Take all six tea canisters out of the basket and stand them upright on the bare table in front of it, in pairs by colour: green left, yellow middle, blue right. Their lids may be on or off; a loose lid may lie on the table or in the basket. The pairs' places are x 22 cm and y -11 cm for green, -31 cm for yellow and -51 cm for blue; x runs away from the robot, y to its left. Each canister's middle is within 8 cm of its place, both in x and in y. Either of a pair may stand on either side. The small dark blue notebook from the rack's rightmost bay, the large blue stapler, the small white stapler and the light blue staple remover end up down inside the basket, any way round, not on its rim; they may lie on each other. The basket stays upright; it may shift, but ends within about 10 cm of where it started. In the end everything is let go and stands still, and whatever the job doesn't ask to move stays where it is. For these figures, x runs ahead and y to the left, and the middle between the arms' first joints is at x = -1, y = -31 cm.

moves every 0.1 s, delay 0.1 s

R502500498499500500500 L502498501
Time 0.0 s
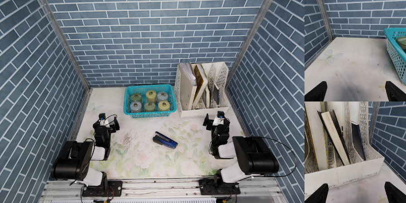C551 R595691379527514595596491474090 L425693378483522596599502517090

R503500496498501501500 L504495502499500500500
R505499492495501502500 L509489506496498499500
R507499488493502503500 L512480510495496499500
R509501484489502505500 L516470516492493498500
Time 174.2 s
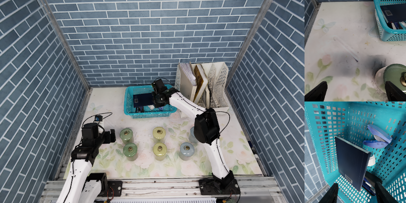C551 R501688411476580555525559423061 L429685351499566575600500502089

R519444464510482478509
R523457464508482475514
R526465464507481474509
R528471463506481474514
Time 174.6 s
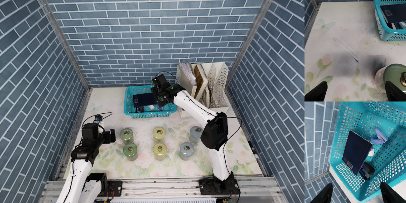C551 R504670402479578559546561436078 L429685351499566575600500502089

R531473463506481474509
R533475465506481474505
R534476465506481474500
R535480466506480474500
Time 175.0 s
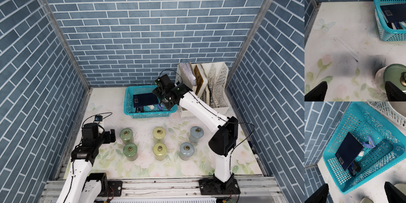C551 R511663392484579560568552449089 L429685351499566575600500502089

R537483466505480474500
R541487468505481474500
R543489470505481475500
R546493472504481475500
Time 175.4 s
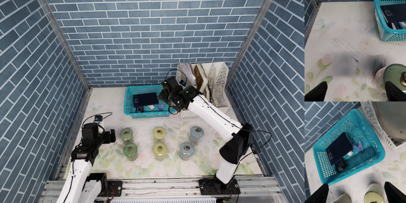C551 R519659384489579561584540463089 L429685351499566575600500502089

R548495473504481475500
R550498476504482475500
R550501477504482476500
R539500482503485481500
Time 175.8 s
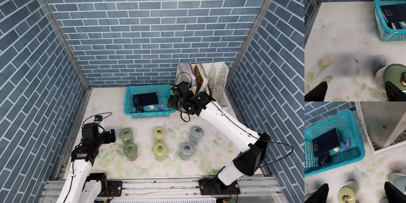C551 R532659376494579561596522480089 L429685351499566575600500502089

R538502486503487484500
R539504487503488486500
R543509486503489486500
R543508487503491491500
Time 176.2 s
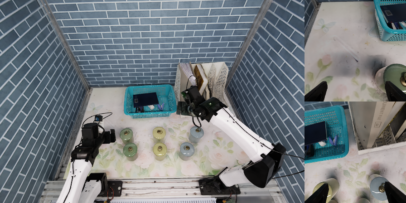C551 R547662370501579561600504493089 L429685351499566575600500502089

R539508490503493495500
R538509492503494498500
R524506495502494499500
R523507497502494499500
